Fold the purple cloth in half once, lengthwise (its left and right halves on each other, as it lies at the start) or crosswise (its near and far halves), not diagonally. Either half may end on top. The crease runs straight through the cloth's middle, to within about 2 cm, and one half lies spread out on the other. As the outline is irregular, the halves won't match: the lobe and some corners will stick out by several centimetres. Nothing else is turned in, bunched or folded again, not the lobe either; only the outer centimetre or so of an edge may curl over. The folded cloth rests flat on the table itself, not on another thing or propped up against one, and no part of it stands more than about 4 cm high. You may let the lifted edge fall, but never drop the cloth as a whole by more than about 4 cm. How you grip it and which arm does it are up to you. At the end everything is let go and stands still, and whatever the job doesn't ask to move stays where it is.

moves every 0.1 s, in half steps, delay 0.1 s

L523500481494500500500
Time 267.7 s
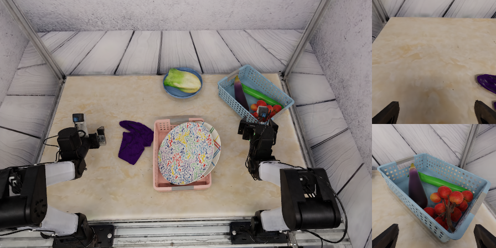C559 R574691377521533592598492481088 L404705373497539592600501503088

L546502463489498498500
L561500449485498499500
L561502443482494498500
L552512437478490497500
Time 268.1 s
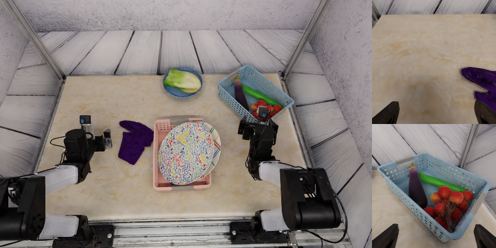C559 R574691377521533592598492481088 L413704369500542591600501499088

L547520435476488498500
L546524431474486498500
L546524431474484498500
L540520433477484500500
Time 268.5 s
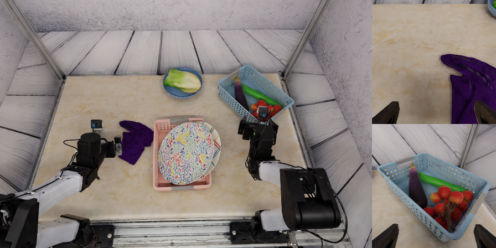C559 R574691377521533592598492481088 L426704360502550587600500498088

L539514436477482500500
L539506442479482501500
L537500449483482500500
L519498464487482500500
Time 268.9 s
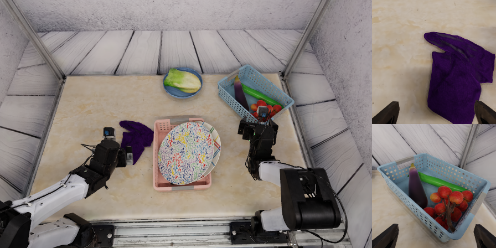C559 R574691377521533592598492481088 L437707350502559580600499498088

L508498468490482501500
L505496473492484501500
L510492475492486501500
L512492479494488500500
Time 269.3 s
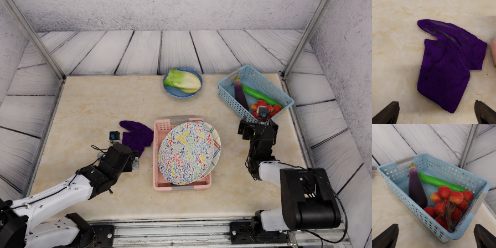C559 R574691377521533592598492481088 L442708345500564577600499502088

L506492485496488501500
L502496487495490504500
L500498487495490504500
L502498489495492504500
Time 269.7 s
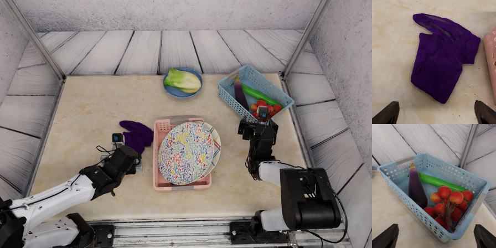C559 R574691377521533592598492481088 L445707342499566575600497503088

L503498490497492503500
L501498491498492505500
L497496497499492504500
L494494500499492504500
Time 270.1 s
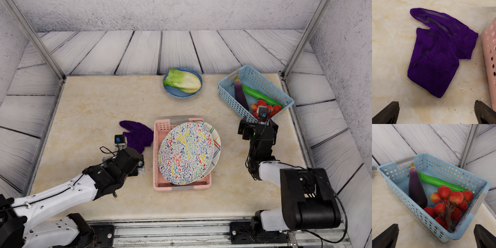C559 R574691377521533592598492481088 L447708340499568573600497504088

L490494501501494504500
L491494503501494504500
L491494503501494504500
L491494503501496504500
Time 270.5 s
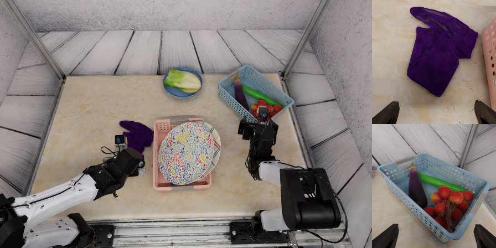C559 R574691377521533592598492481088 L447708340498568573600497505088

L492494503
L494496502
hold
hold
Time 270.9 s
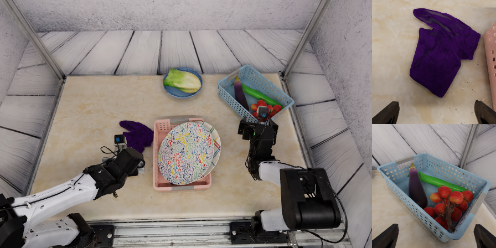C559 R574691377521533592598492481088 L446707340496568573600499506088

hold
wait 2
L505528507
L508550512500498500500
L508556512
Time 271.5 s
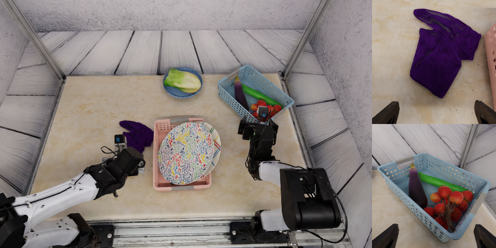C559 R574691377521533592598492481088 L446708341496568573600499506088

L503558509
L506546511505498496500
L506542513505498496500
L504536511505498496500
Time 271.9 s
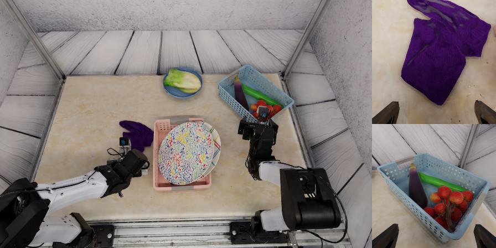C559 R574691377521533592598492481088 L447717342494569572600501507088

L503530509505498496500
L500524506
L498524505
L494524502
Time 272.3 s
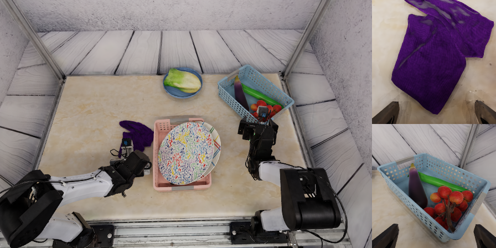C559 R574691377521533592598492481088 L448721344495568573600500507088

L492526501
L490528501
L490524501
L489518499500498500460
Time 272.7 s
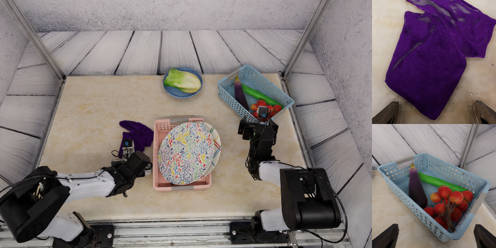C559 R574691377521533592598492481088 L449723344495568574600499507088

L489512498500498500460
L488512496498498501460
L488512496498498501460
L487512494498498501461
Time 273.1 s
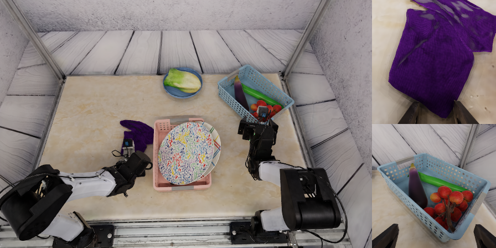C559 R574691377521533592598492481088 L449724345496567574600499507029

L490512495498500501481
L492510494498500501481
L494508496496500501481
L495508493
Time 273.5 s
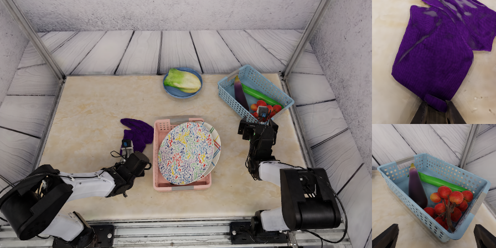C559 R574691377521533592598492481088 L448724345495566575600498508020

L495508493
L495508493
L495508493
L497508492
L497508492
L498506494
L497506492
L498506494
L499506496
L499506496
L499506496
L499504496
L499504496
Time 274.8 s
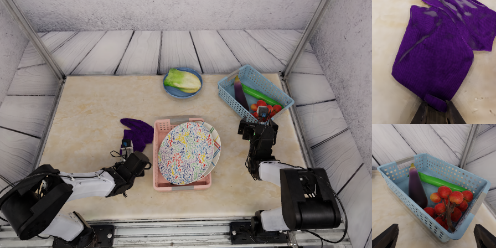C559 R574691377521533592598492481088 L448724345495567574600498509020

L499504496
L499504496
L499504496
L497504497
L497504497
L498480501484500497490
L498454505470498493490
L497430510458496489490
L505408515459496485490
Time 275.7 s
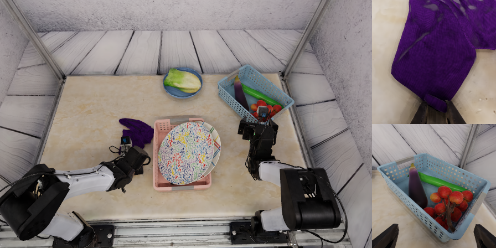C559 R574691377521533592598492481088 L446723345494576565599499511020

L514392527462496483490
L513390531462496483490
L510394541461492486490
L506404547459488491490
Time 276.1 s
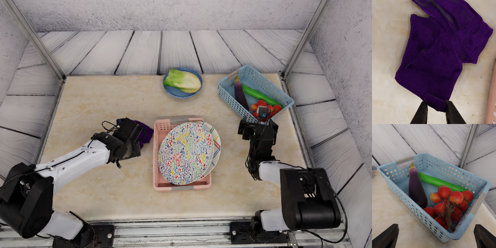C559 R574691377521533592598492481088 L447709351497589546598494518019

L504422556464486493490
L502434561471484495490
L501450551480486498490
L501466559487484500490
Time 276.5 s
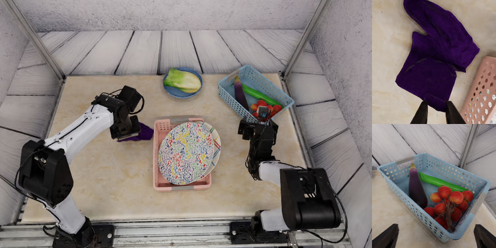C559 R574691377521533592598492481088 L447700362497596526596495528019

L501476570492482503490
L502482578499482503490
L501496582502480506490
L498506581505480509490
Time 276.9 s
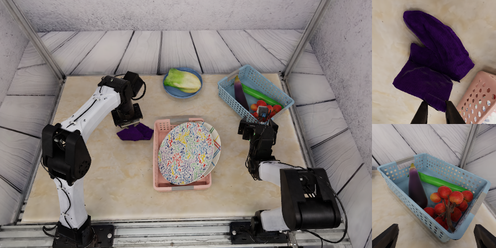C559 R574691377521533592598492481088 L447700372494599516593500536017

L502508578508480510486
L498522573511482513488
L494528568512482515488
L493528566514484516488
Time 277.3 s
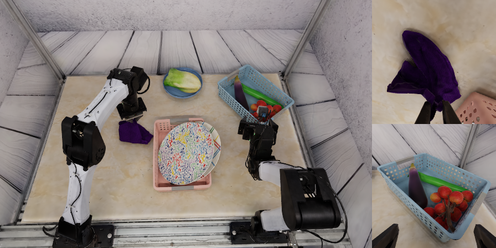C559 R574691377521533592598492481088 L447707381490599511590504544012

L494512555515488514490
L493508547515490514490
L494500542517492511490
L496502544518494511490
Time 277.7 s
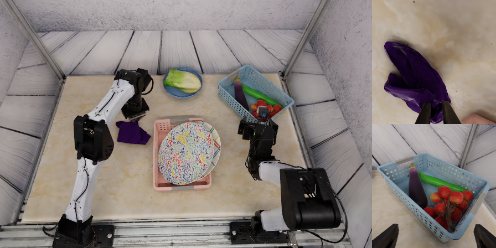C559 R574691377521533592598492481088 L447714386485599508587509548012

L495504540518494511490
L497502539518496511490
L500498542520496508490
L501496544520496508490
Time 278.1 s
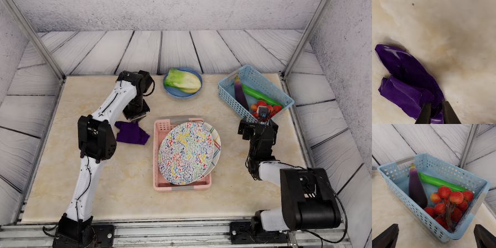C559 R574691377521533592598492481088 L446718387482598507586512550012

L500494542520496508490
L499494540520496508490
L499490534518498509490
L501486534517498507490
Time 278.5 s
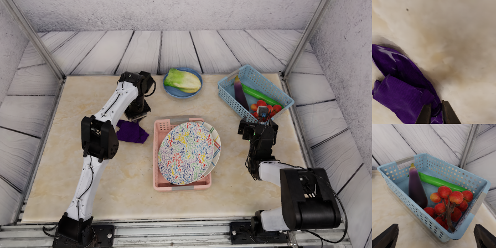C559 R574691377521533592598492481088 L446721389481598507585513551012

L501482534519500506490
L500480532519500506490
L502480529519500506490
L502478531518500504490
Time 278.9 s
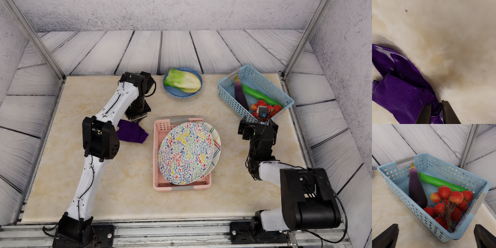C559 R574691377521533592598492481088 L445721389480598507585514551011

L503478528518500502490
L506478523515500501490
L508480518513500500490
L508480510508500499490
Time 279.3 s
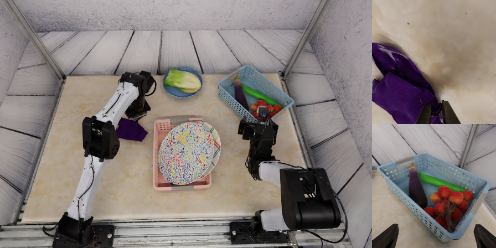C559 R574691377521533592598492481088 L445721392477597512584513553011

L505482507
L503482503
L503484503
L502488499
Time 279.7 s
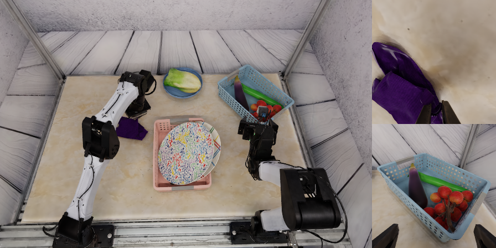C559 R574691377521533592598492481088 L445720393477596514584512553011

L502492499
L501498497
L501500496
L500504494
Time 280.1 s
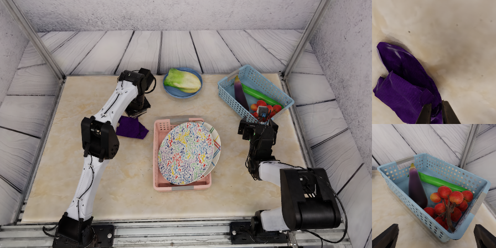C559 R574691377521533592598492481088 L445718394478596516584511553011

L500504494
L500504494
L500504494
L501504496
L501504497
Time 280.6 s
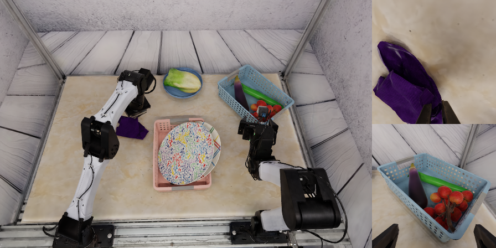C559 R574691377521533592598492481088 L445718394478596515584511553011

L501504497
L501504497
L502504499
hold
L500504500500500500540
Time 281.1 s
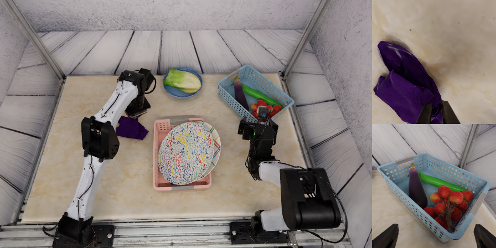C559 R574691377521533592598492481088 L445718393477596515584511553011

L500504500500500500540
L500504500500500500528
hold
hold
